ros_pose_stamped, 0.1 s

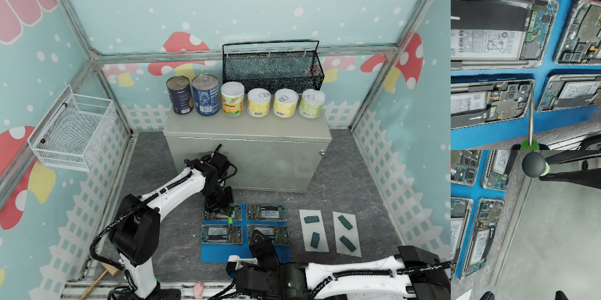R 158 -44 156, 86 17 -48, 42 30 86, 40. L 267 51 106, -16 -39 -91, 18 -91 37, 10. Camera -91 35 908, 62 3 -78, 2 -100 -3
right_pose: {position: {x: 0.1575, y: -0.0436, z: 0.1562}, orientation: {x: 0.471, y: 0.720, z: 0.355, w: 0.365}}
right_gripper: {position: 0.0400}
left_pose: {position: {x: 0.2675, y: 0.0510, z: 0.1059}, orientation: {x: 0.973, y: 0.075, z: -0.096, w: 0.195}}
left_gripper: {position: 0.0097}

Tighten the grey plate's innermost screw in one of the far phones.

right_pose: {position: {x: 0.1586, y: -0.0369, z: 0.1661}, orientation: {x: 0.410, y: 0.729, z: 0.347, w: 0.423}}
right_gripper: {position: 0.0398}
left_pose: {position: {x: 0.2688, y: 0.0241, z: 0.1241}, orientation: {x: 0.958, y: 0.108, z: -0.116, w: 0.241}}
left_gripper: {position: 0.0000}
